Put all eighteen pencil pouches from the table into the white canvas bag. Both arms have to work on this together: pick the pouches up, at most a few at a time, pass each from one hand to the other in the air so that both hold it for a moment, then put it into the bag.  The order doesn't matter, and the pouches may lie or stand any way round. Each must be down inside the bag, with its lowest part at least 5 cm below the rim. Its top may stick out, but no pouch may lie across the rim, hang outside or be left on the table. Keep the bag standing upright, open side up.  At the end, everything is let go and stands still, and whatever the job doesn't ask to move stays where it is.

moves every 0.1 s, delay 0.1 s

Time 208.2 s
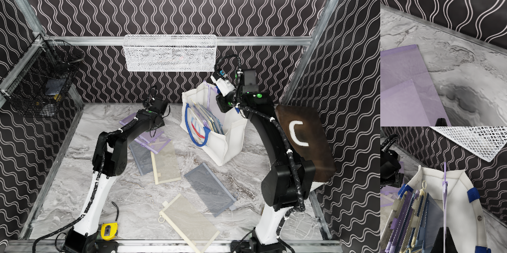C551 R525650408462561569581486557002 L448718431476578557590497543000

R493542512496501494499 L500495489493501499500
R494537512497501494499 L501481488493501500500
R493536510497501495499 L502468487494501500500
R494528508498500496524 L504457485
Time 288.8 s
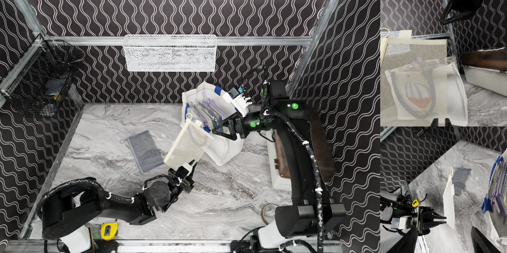C551 R520634358418553523550545574069 L502674348561496579578520441010

L501488499502501497492
L501490499
L500492499
L500495500
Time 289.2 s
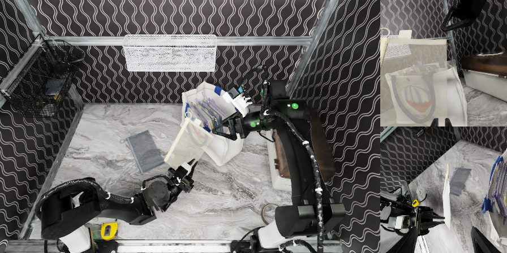C551 R520634358418553523550545574069 L502672348561493579578518441010

L501498500
hold
hold
L500502500
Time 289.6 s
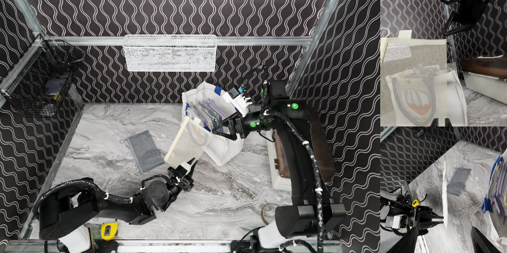C551 R520634358418553523550545574069 L502670348561492579578518441010

L500503500
L500503500
L500503501
L500503500
L500503500
L500503500
R488508504 L500503500
R476516508 L500502500
R467524510 L500503500
R465526513 L500502500
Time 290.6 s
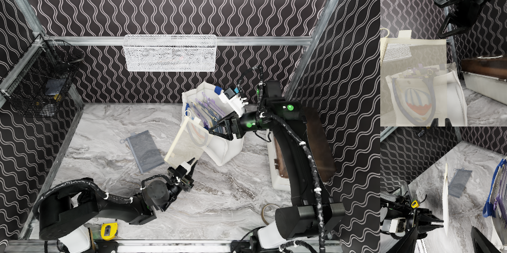C551 R516636359418552522548544576069 L502670348561492579578518441010

R466525518500504499500 L500502500
R467523519501505499500 L500502500
R478516516501505499460 L500502500
R490510513501506499460
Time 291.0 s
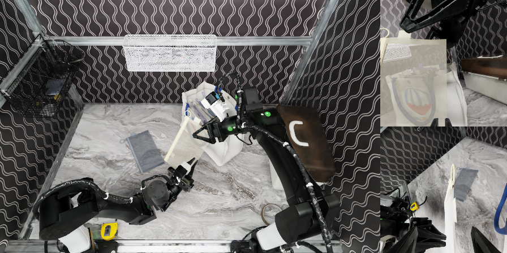C551 R504643361417553520547544576060 L502670348561492579578518441010

R498507511500505499460
R500509507499504499469
R500509504498503499479
R498509500496501499500 L500502501
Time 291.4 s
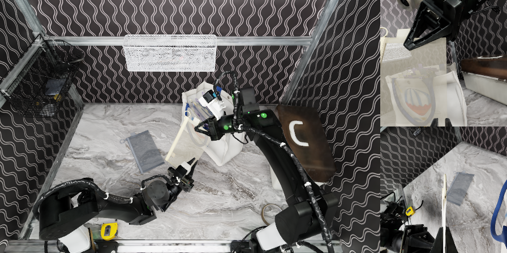C551 R503643364418552525550542576003 L502670348561492579578518441010

R499508500497501499500
R499507499
R499507499
R499505499
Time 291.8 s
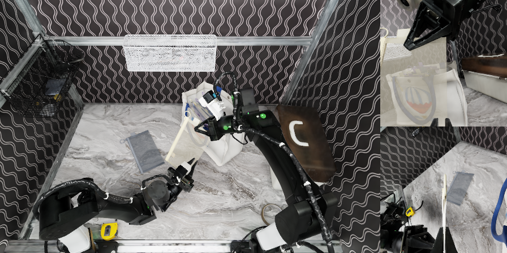C551 R503644365418552525551543575002 L502671348561493579579518441010

R499504498 L501498500
R499504498 L501497500
R499503498 L501498500
R499503498 L501497499
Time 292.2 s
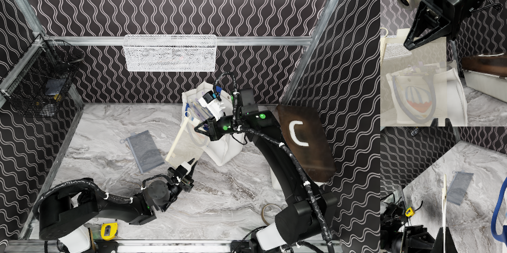C551 R503645365419552526551543574002 L502672348561494579579518441010

R500503498 L501497499501500499524
R500503498 L501497499501500499524
R500502499 L500498500500500499519
R502496502 L499500501
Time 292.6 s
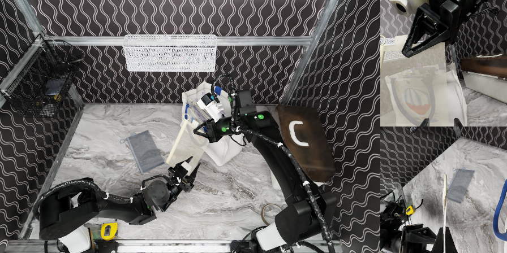C551 R502647364420554524552544574002 L502671348562492578578519440033

R502494503 L499502502
R501494503 L498502502
R503481505505502501498 L489504491
R504467507508504500498 L481506481
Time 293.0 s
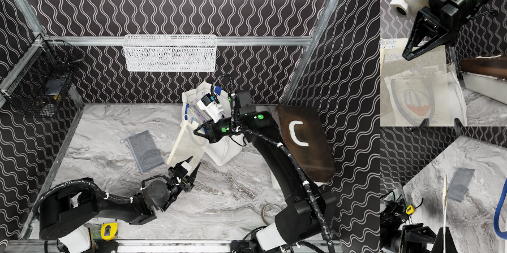C551 R502647363420555524552544573002 L503670347562492578578519440033

R505455508511506499498 L474509484494496500507
R507451509513508497498 L470507493490493498507
R508456509512509496498 L472506507485488498500
R508460509510510495498 L474515513480485500500
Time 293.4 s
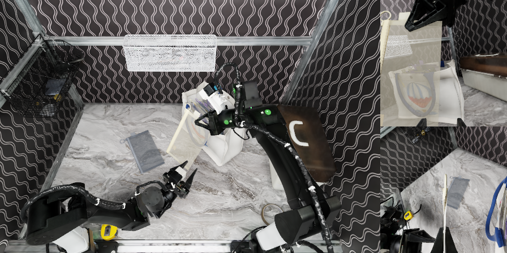C551 R503634365421551533555537575002 L498671343561495579579515441040

R508462509509510495498 L475524519476484503500
R508462510509510495498 L476525522475483503500
R511463511510510495498 L474525525474483503500
R512463513511511495498 L472526525474482503500
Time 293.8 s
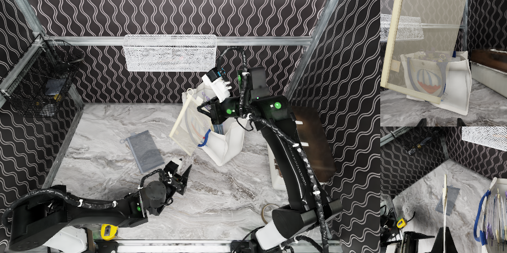C551 R505620368425550544561527574002 L493673347550511586586503449040

R516466516512511494498 L472527523474482504500
R519468520512512494498 L471528521474483504500
R524474524512511494498 L470527520473483504500
R528478528512511493498 L470528519473483504500
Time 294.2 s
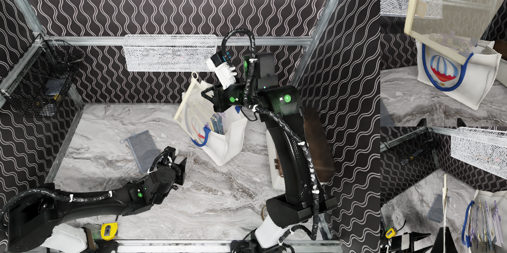C551 R508608372431546556568517571002 L488676356536531588593493464040

R533485532512511493498 L472530517472484504500
R533488533512510494498 L474535514472485505500
R533494533511509494498 L473537512471485506500
R532492534513508495498 L473535510471485506500
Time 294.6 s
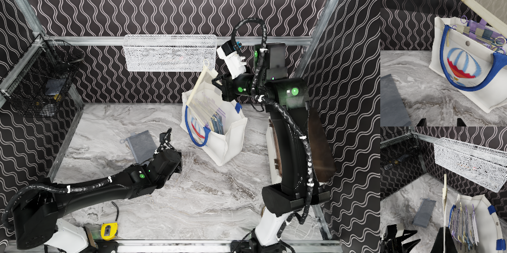C551 R517605380439544566576508565002 L483678364523550584597485482040

R531490535515507495498 L473531509471485505500
R531489536516506495498 L473529508471484505500
R530490537516506495498 L473529506471484505500
R529491538515505495498 L474528503471485505500
